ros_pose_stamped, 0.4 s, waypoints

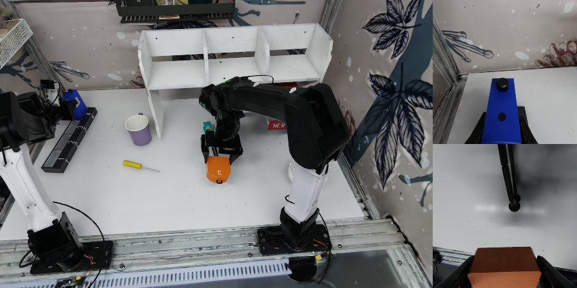R 227 -106 104, -16 19 -97, -3 -98 -18, 70. L 556 444 104, 95 -14 -26, -14 -99 3, 28. Camera -227 -69 712, 65 -5 -76, -8 -100 -1
right_pose: {position: {x: 0.2270, y: -0.1057, z: 0.1042}, orientation: {x: -0.992, y: 0.009, z: 0.079, w: 0.093}}
right_gripper: {position: 0.0698}
left_pose: {position: {x: 0.5563, y: 0.4437, z: 0.1037}, orientation: {x: 0.794, y: -0.046, z: 0.604, w: 0.056}}
left_gripper: {position: 0.0279}

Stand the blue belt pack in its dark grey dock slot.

right_pose: {position: {x: 0.2269, y: -0.1056, z: 0.1041}, orientation: {x: -0.992, y: 0.009, z: 0.079, w: 0.093}}
right_gripper: {position: 0.0287}
left_pose: {position: {x: 0.5560, y: 0.4438, z: 0.0890}, orientation: {x: 0.799, y: -0.042, z: 0.598, w: 0.056}}
left_gripper: {position: 0.0000}
